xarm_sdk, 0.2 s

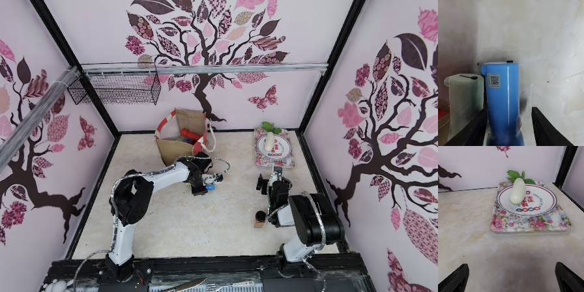R 360 -306 89, 94 -9 -34, -10 -99 -3, 93. L 343 24 35, 16 -16 -97, -98 -16 -13, 52. Camera -128 -59 913, 64 0 -77, -2 -100 -1
right.set_servo_cartesian([360.0, -306.4, 88.8, -174.3, -70.3, -11.3])
right.set_gripper_position(850)
left.set_servo_cartesian([342.7, 23.8, 34.5, -172.4, -10.4, -82.1])
left.set_gripper_position(470)

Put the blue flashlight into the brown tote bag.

right.set_servo_cartesian([360.0, -306.6, 88.8, -174.4, -70.3, -11.3])
left.set_servo_cartesian([347.9, 24.6, 16.6, -172.5, -10.3, -81.3])
left.set_gripper_position(459)
